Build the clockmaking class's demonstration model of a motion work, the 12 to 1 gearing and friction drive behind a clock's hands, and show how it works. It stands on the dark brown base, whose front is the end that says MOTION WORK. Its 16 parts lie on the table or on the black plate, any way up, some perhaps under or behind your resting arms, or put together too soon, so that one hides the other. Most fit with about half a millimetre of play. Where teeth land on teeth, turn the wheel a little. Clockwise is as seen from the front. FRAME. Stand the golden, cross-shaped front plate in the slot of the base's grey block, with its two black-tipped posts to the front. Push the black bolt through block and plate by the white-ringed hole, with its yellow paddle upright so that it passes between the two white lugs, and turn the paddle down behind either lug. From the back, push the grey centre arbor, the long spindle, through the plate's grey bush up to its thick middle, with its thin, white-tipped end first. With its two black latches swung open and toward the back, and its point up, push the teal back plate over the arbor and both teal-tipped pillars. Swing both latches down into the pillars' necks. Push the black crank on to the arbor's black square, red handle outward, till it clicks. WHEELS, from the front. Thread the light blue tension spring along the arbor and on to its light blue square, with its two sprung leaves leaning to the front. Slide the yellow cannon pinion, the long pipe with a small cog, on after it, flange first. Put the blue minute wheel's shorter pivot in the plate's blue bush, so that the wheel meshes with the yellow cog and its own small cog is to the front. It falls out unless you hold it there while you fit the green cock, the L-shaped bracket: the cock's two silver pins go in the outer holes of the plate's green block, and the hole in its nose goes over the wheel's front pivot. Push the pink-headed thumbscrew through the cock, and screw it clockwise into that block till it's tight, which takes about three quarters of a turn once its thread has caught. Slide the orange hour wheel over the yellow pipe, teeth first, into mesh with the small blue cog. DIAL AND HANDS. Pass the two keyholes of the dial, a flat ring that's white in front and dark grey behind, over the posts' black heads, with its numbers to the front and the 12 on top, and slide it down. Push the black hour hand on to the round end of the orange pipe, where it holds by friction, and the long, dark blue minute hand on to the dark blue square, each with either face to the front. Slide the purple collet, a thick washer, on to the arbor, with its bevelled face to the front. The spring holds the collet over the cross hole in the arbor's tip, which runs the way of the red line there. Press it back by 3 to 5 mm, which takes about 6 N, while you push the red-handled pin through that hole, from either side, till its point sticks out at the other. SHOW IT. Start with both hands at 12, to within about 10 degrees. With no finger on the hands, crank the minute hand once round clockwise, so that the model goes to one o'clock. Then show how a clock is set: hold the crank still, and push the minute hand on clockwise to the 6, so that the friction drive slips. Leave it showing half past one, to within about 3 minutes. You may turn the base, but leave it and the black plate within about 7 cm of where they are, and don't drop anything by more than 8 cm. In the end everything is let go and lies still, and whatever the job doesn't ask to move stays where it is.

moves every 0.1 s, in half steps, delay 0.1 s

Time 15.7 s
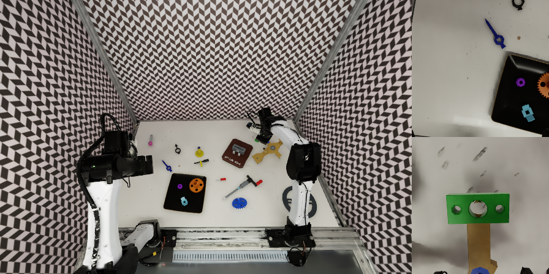C551 R584696408519592535556461573052 L432644329495588547598496517092

hold
R505514508
R507526514502500500500
R509536517
R513540515
R517540509
R516532501
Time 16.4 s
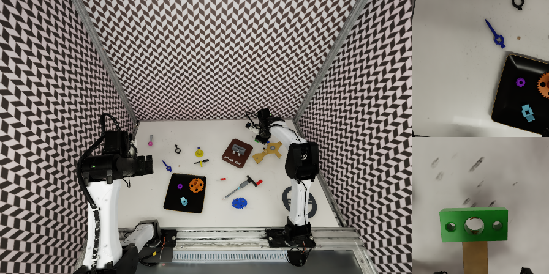C551 R584699411519591537555459573052 L432644329495588547598496517092

R514532497494502500500
R516532495494502500500
R518534495492504501500
R518534495494504500500
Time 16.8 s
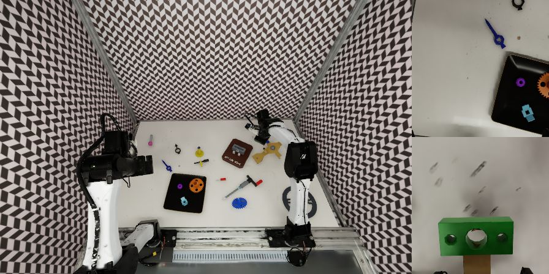C551 R584702412519591537555459573052 L432644329495588547598496517092

R520532495494504500500
R518526495
R518522495
R516520493
